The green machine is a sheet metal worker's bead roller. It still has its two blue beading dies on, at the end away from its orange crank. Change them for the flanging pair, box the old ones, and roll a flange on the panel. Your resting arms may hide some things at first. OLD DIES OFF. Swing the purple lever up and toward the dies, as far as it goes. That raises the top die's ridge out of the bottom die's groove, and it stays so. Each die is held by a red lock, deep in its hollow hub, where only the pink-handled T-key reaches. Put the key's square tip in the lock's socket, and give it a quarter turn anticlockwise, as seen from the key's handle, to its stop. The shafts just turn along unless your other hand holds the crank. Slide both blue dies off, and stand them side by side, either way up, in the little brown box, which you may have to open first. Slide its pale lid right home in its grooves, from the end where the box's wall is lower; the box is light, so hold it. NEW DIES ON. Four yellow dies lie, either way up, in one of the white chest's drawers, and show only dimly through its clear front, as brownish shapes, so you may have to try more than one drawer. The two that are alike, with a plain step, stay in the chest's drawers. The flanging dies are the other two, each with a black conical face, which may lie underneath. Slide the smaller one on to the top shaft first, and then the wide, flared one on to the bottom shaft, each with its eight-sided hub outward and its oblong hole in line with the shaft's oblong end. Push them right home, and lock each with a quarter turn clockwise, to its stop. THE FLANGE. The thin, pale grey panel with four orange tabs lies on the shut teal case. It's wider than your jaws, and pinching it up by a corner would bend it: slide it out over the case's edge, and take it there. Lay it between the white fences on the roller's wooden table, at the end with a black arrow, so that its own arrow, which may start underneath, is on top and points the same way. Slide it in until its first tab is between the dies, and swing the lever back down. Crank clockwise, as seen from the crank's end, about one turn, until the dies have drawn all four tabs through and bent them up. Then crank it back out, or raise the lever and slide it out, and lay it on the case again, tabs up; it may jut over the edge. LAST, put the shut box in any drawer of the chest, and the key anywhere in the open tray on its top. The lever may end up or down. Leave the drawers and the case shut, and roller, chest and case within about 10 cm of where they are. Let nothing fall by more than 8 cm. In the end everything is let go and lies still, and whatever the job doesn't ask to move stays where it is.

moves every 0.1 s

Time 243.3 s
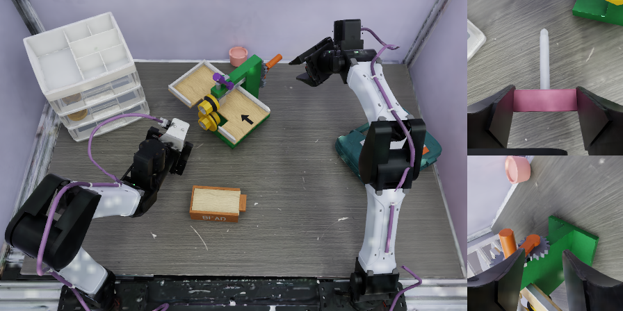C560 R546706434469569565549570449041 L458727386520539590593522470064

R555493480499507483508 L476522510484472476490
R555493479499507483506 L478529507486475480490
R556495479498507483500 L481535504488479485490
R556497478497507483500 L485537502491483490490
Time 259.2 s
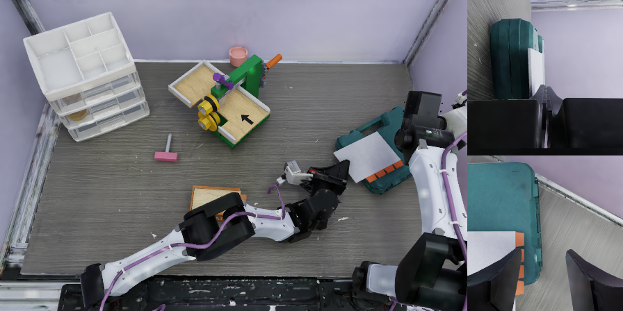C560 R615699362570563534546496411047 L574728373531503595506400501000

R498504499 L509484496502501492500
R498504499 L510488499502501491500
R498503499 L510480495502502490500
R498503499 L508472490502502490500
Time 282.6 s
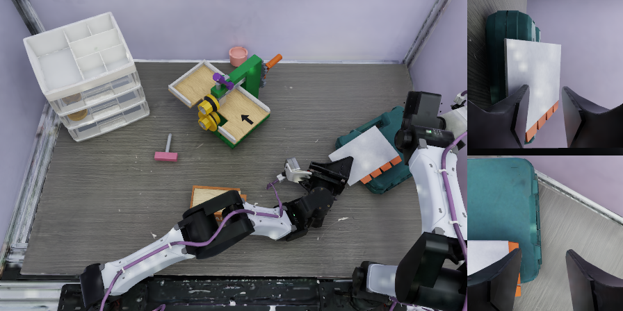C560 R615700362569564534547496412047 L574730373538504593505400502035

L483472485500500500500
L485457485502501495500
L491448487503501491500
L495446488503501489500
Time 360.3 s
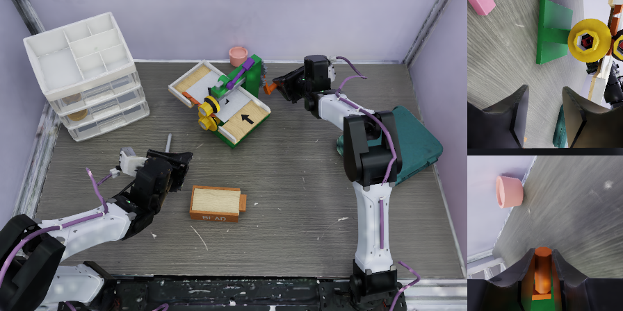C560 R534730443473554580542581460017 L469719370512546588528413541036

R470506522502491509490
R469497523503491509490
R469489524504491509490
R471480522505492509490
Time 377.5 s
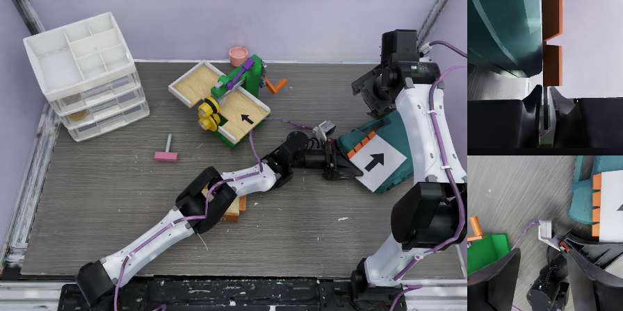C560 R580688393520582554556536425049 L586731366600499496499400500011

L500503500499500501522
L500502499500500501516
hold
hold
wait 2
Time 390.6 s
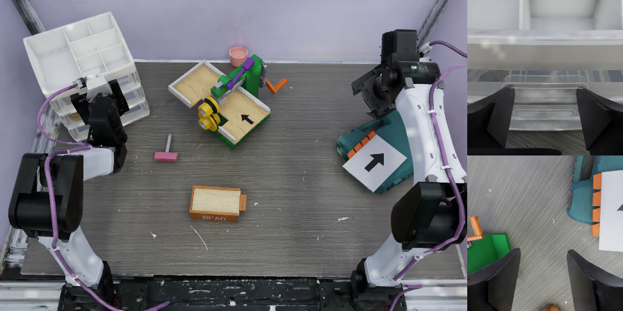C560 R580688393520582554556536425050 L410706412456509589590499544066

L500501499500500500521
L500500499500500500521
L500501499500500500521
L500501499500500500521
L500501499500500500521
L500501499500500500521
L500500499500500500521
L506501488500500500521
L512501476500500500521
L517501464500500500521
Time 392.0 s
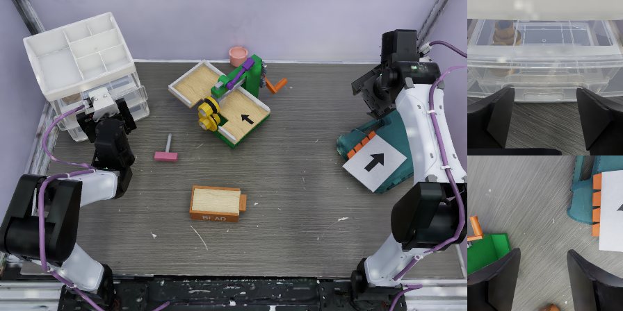C560 R580688393520582554556536425050 L417706397457508590590499543066

L511501473499498500521
L510500476499498500521
L512501473499498500521
L509501479499499500521
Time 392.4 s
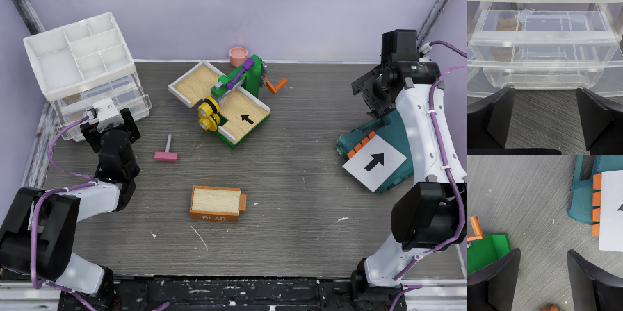C560 R580688393520582554556536425050 L420706390457508590590499543066

L507500482499499500521
L506500484499499500521
L507501483498499500521
L506501484499499500521
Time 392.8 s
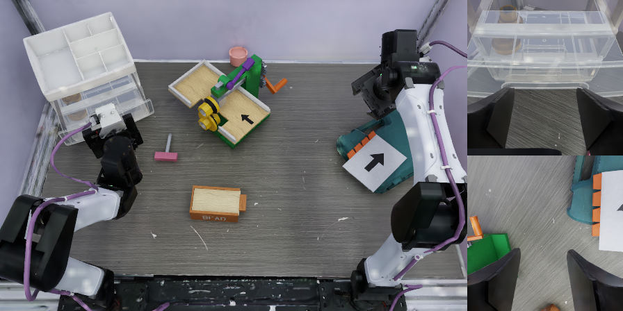C560 R580688393520582554556536425050 L422706386457508590590499543066

L505500486499499500521
L505500487499499500521
L505501487499499500521
L505501488499499500521
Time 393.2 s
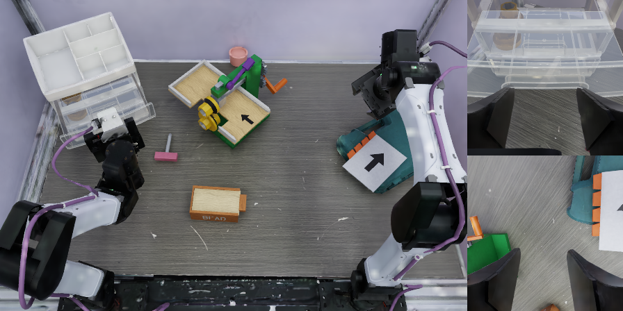C560 R580688393520582554556536425050 L423706384457508590590499543066

L503500490499499500521
L502500493499499500521
L502500494499499500521
L501500495499499500521
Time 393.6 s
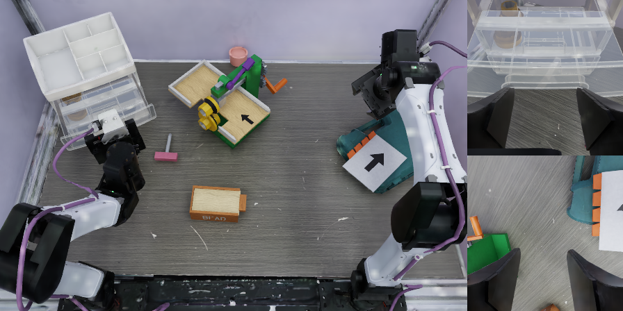C560 R580688393520582554556536425050 L424706383457508590590499543066

L501500495499499500521
L501500495499499500521
L500500497499499500521
L499500498500499500521
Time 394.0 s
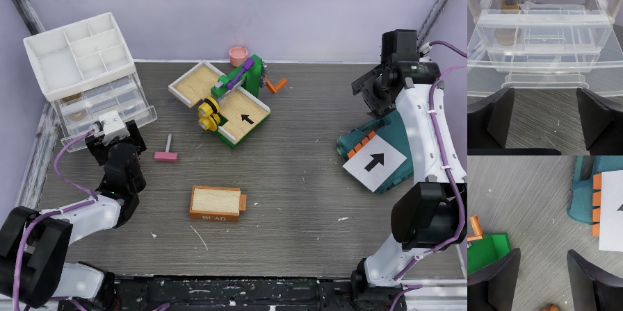C560 R580688393520582554556536425050 L424706382457509590590499544066

L499500500500499500521
L499500500500499500521
L499500500500499500521
L499500500500499500496
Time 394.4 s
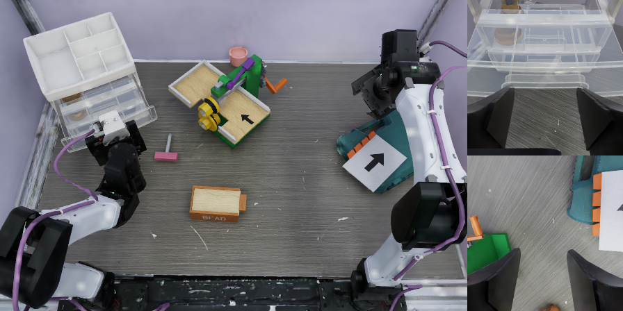C560 R580688393520582554556536425050 L424706382457509590590499544066

hold
hold
hold
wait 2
L506498490502504500500
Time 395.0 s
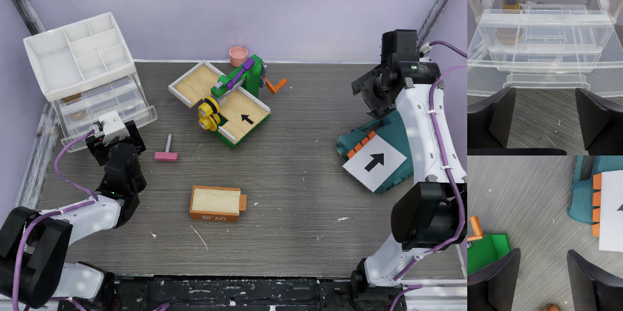C560 R580688393520582554556536425050 L424705381456509589590499544064

L512496478503507499500
L518498472501512501500
L523498474499515502500
L525506482492518507500
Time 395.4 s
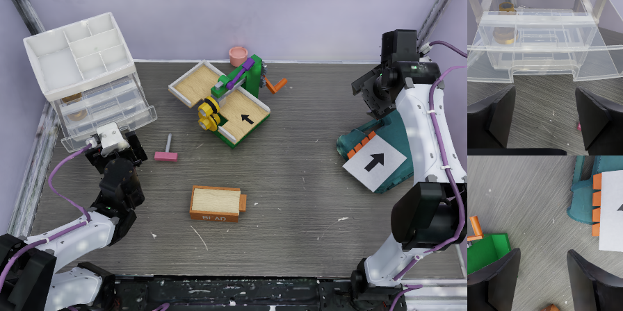C560 R580688393520582554556536425050 L428701374463505593593495537064

L528516487485521511500
L530522489481524515500
L532524489479525516500
L534522489479526516500
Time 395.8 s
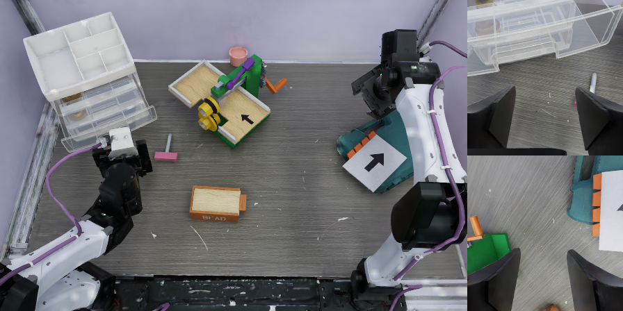C560 R580688393520582554556536425050 L434704370478514597598508521064

L536518490480527515500
L536514491481527515525
L536514490481527514525
L535514489482527514518
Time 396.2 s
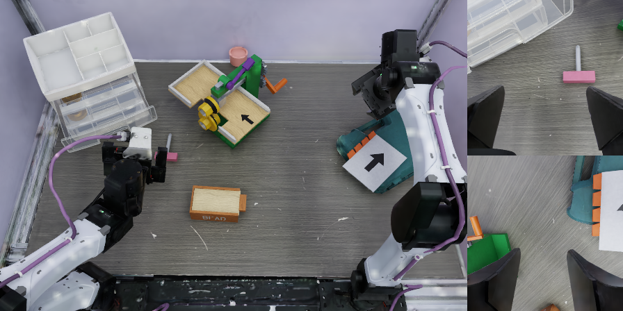C560 R580688393520582554556536425050 L443707368496528596598522497088

L535514487482527514500
L535513486482527514500
L535512486482527513500
L534513486482527513500
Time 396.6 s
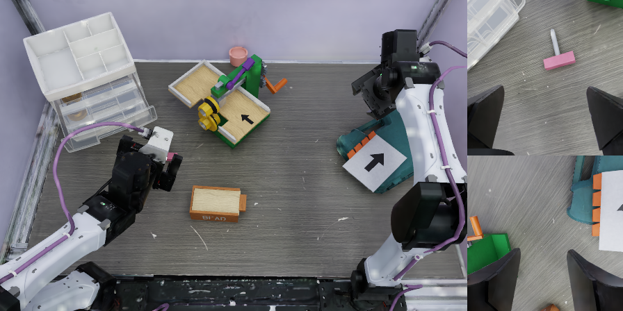C560 R580688393520582554556536425050 L451708365512542590591530473088

L533515485481527513500
L533516483481527513500
L533515483482527513500
L532514482482527513500
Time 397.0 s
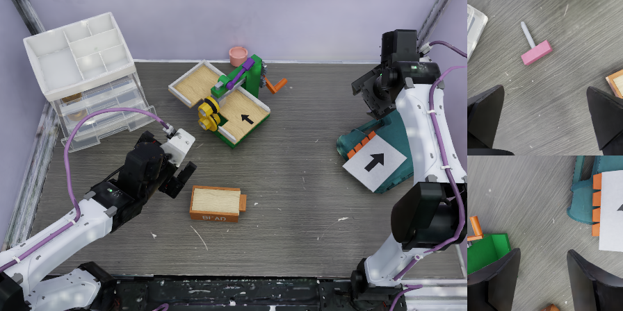C560 R580688393520582554556536425050 L460711363524557578579535450088

L531513481482527512500
L531512481482526512500
L531511480482526511500
L531512480482526512500
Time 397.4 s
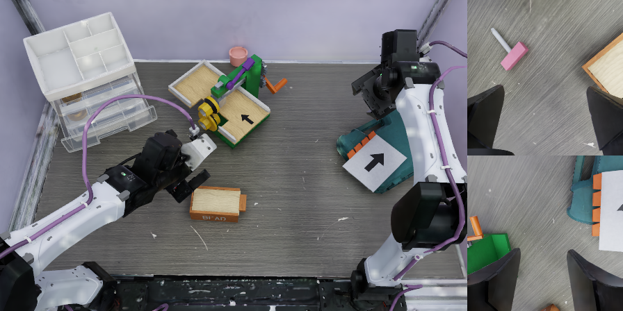C560 R580688393520582554556536425050 L468713360532571563562534430088

L529512479481526511500
L528512478481526511500
L527512477481526511500
L527512476481527511500
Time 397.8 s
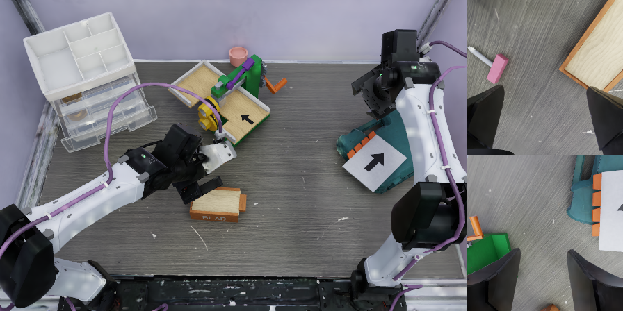C560 R580688393520582554556536425050 L476715357534583545542529414088

L527512476480527511500
L526511475480526511500
L525511474480526511500
L524511473480526512500
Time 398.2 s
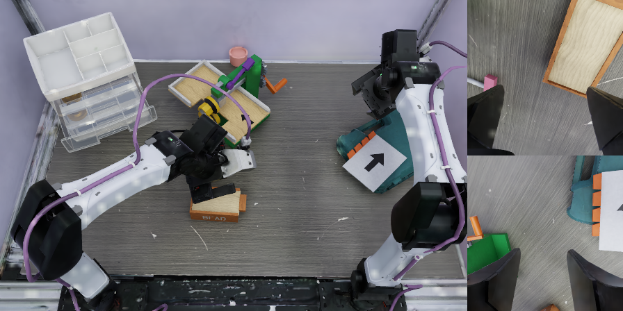C560 R580688393520582554556536425050 L485717354532591525519520404088

L522511472479525512500
L517517474481522510500
L511521475483517508500
L505523477485514506500
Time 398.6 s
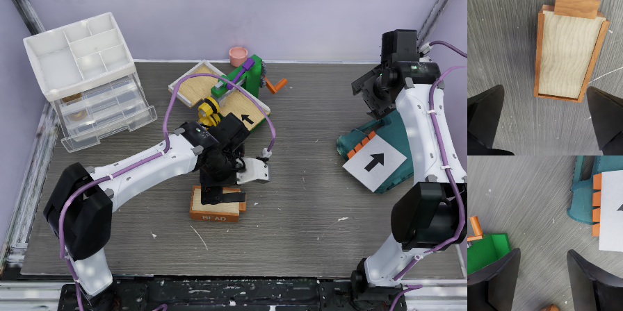C560 R580688393520582554556536425050 L490721351525596509501509400088

L504520482488510503500
L504516486491507501500
L504513488493505499500
L504513488493504499500
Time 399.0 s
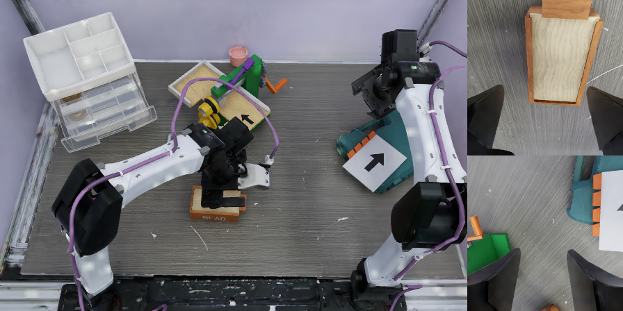C560 R580688393520582554556536425050 L491724350523597505496506400088

L504516488493503499500
L503518487493503499500
L502520487493503499500
L502517487493503499500
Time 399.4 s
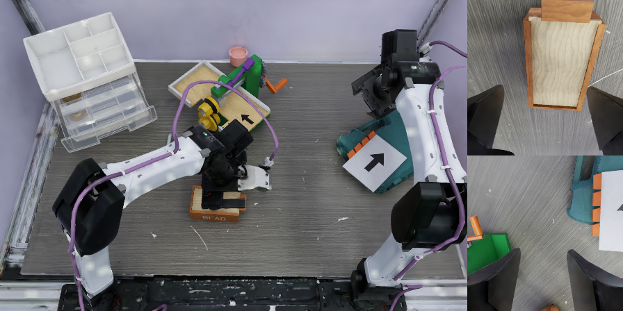C560 R580688393520582554556536425050 L491727350523597505496506400088

L503513488493503499500
L503511488493503499500
L503510488493503499500
L503510487492503499500
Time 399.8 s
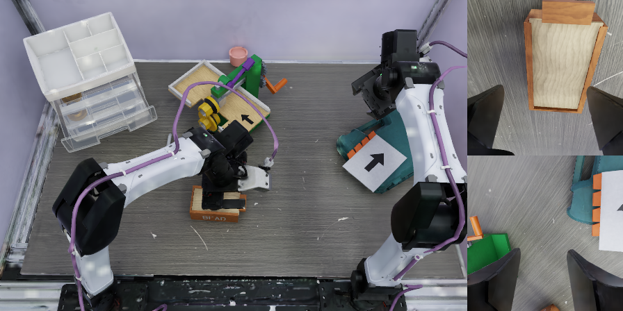C560 R580688393520582554556536425050 L491727350523597505496506400088

L502510487492503500500
L501509488493503500500
L500506491495502500500
L499502493497501500500
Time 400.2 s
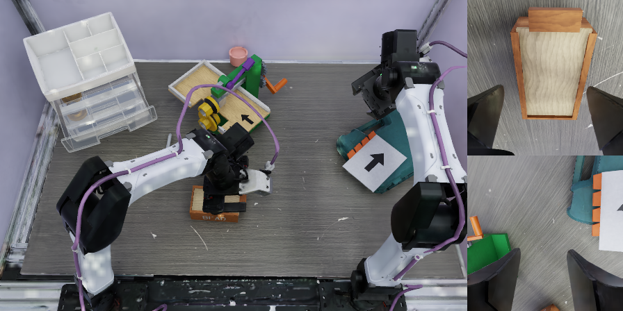C560 R580688393520582554556536425050 L492730348524597500494501400088

L499500496
L498500498
L497500499
L497500500
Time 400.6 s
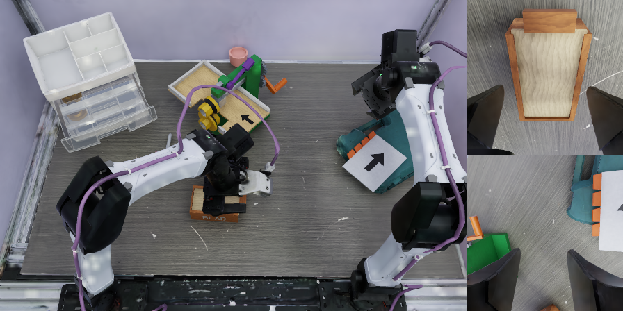C560 R580688393520582554556536425050 L492730347524597498494500400088

L498499500
hold
hold
L500499501
L500498502
L500499502
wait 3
L500504501500500501500
L499509500498500503500
L499514500497500504500
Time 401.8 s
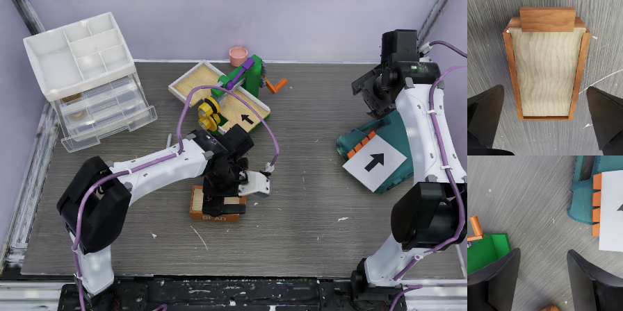C560 R580688393520582554556536425050 L492731346523597498493499400088

L498518500496500505500
L499519500496500505500
L500517501497500504500
L501511502
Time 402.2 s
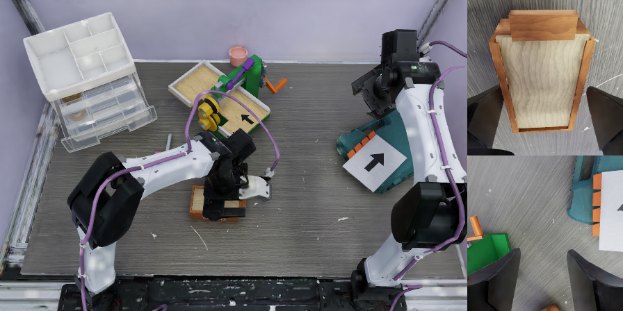C560 R580688393520582554556536425050 L491736346519598493494494400088

L502506503
L503502504
L503501504
L503501504
L503501504
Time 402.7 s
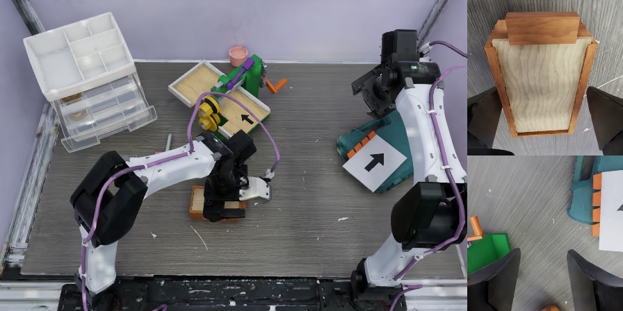C560 R580688393520582554556536425050 L491738345518598492494493400088

L503500504501500500476
L502499503501500500476
L501499502501500500483
L501499501500500500488
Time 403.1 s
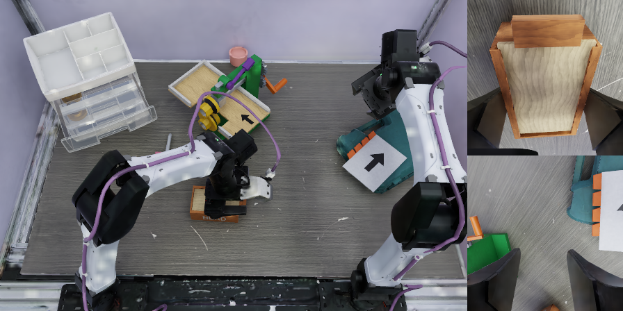C560 R580688393520582554556536425050 L491738346518598493494494400077

L501499501500500500488
L501499501500500500488
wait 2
L500489500503500497490
L500479500505500495490
L500469500507500493490
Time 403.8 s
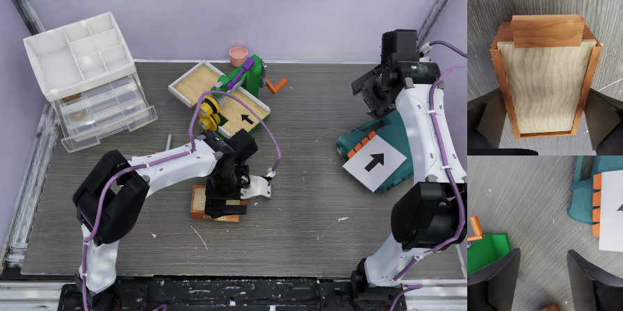C560 R580688393520582554556536425050 L491737347518598494494495400077

L499460499508500491490
L498467498507500492490
L497480496504500495490
L495494494
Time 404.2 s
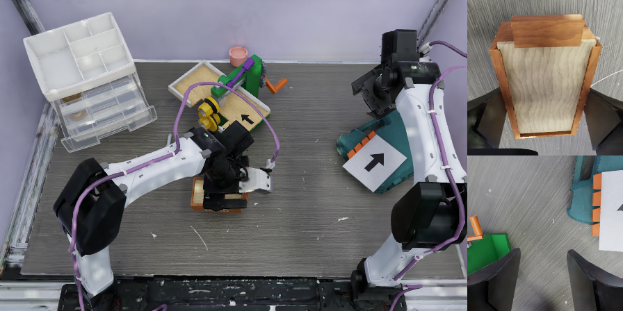C560 R580688393520582554556536425050 L492727348526597501494503400077

L494500493
L495500494
L496499495
L497497496
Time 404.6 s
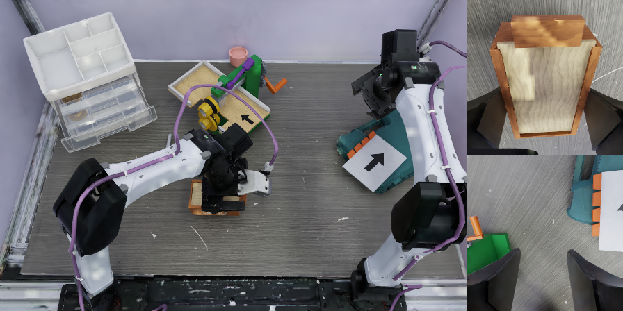C560 R580688393520582554556536425050 L491729346524597499494501400077

L499495498
L501494500
L501496500
hold
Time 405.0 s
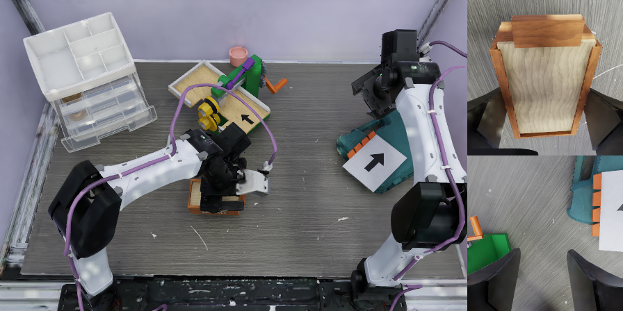C560 R580688393520582554556536425050 L491727346526597501494502400077

L501502499
L501502500
L501502500
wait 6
L490487508502497500490
L479473516505493500490
L466457522508488500490
L455443528512485500490
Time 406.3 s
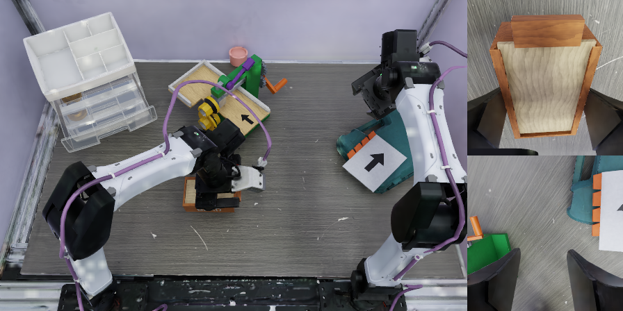C560 R580688393520582554556536425050 L486723348525597503498504400077

L449434528514483500490
L446433524514483500490
L443438518513483502490
L439443514512482504490
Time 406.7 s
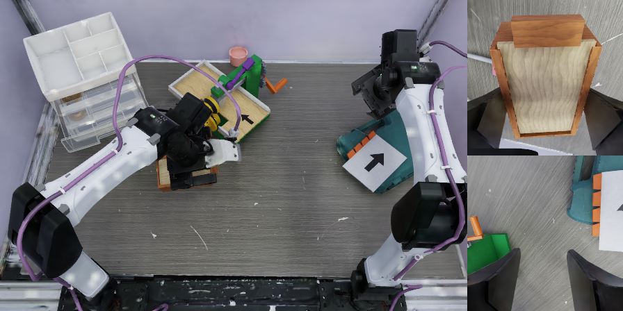C560 R580688393520582554556536425050 L471705355525595520514517403077

L443450514511484505490
L447455516510486505490
L454461520509488506490
L458465522508490506490
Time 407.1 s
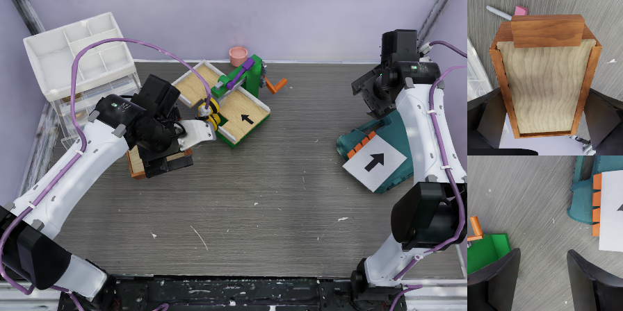C560 R580688393520582554556536425050 L457693359519593531528525407077

L460467524508492507490
L460470525507493507490
L459473525507493508490
L458476524506494508490
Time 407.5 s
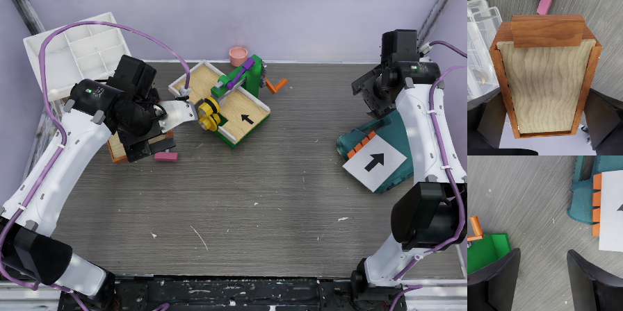C560 R580688393520582554556536425050 L447685365513592538534531411077

L457477522505494509490
L456475521505494509490
L456475521505494509490
L455476520505494508490
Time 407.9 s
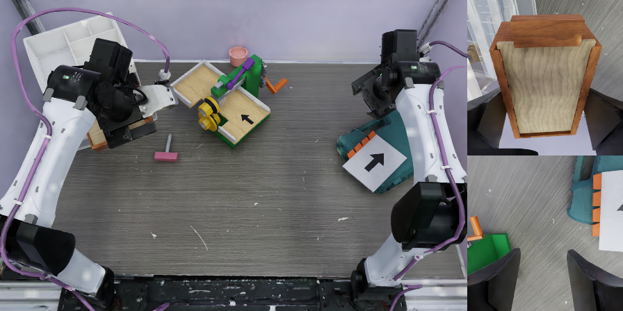C560 R580688393520582554556536425050 L436678370506591542538536415077

L457479524504495506490
L460482529503496504490
L469488537502499500490
L477495540502501496490
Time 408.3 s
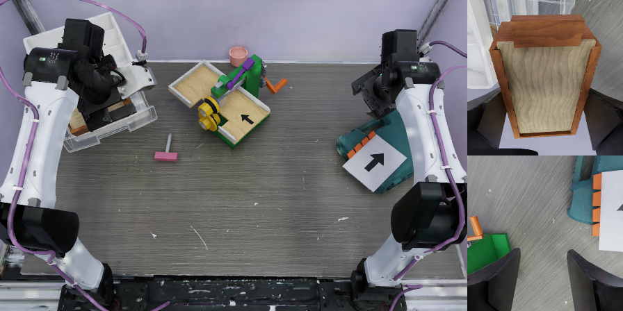C560 R580688393520582554556536425050 L425674379502590544542539418077

L487499531501503496490
L491503526501503495490
L493503523501503495490
L493503523501503495490
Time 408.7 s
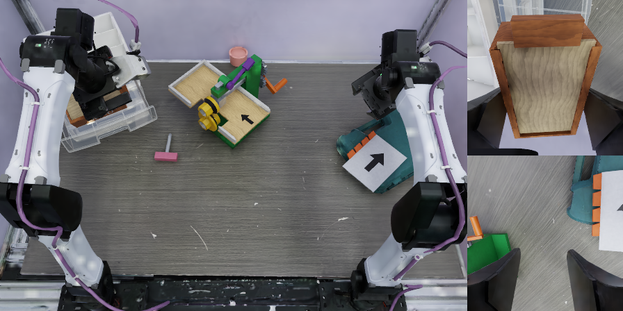C560 R580688393520582554556536425050 L423677386507591542542535416077

L491503521501502496490
L492504516
L494504512500501499490
L494502511
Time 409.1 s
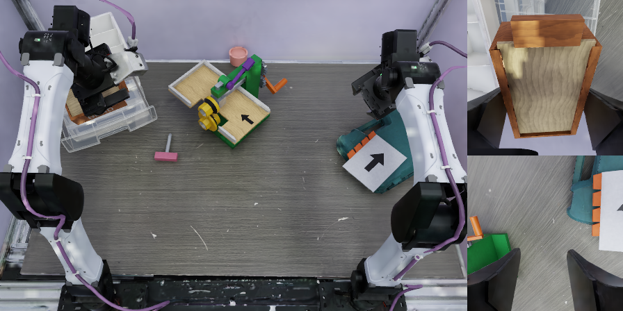C560 R580688393520582554556536425050 L422679389510591540542532415077

L494503511500499500490
L493505511
L492504511500499500490
L492502510
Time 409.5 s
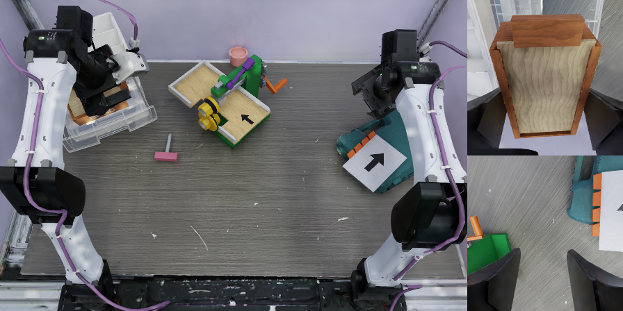C560 R580688393520582554556536425050 L422682390510592537542530414077

L492500509
L493498507
L493495506
L494495506
L494495506
